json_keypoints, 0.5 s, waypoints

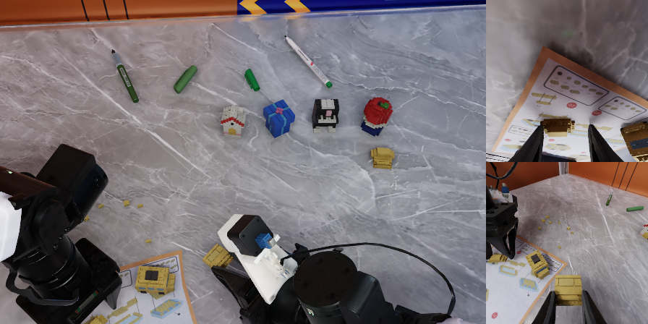R 239 19 86, 58 70 -42, 77 -64 0, 26. L 198 186 24, -14 -17 -98, 77 -64 0, 45. Camera -13 17 703, 54 -2 -84, -1 -100 2
{"right": {"points": [168.9, -64.8, 135.8, 221.4, 33.6, 85.9, 256.6, 4.1, 85.9]}, "left": {"points": [214.9, 206.6, 140.7, 223.3, 165.2, 23.7, 173.4, 207.2, 23.4]}}

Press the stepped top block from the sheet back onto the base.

{"right": {"points": [168.8, -64.8, 135.8, 231.4, 25.3, 86.1, 246.7, 12.4, 86.1]}, "left": {"points": [210.8, 207.9, 131.3, 216.8, 167.9, 13.7, 166.4, 210.2, 15.1]}}
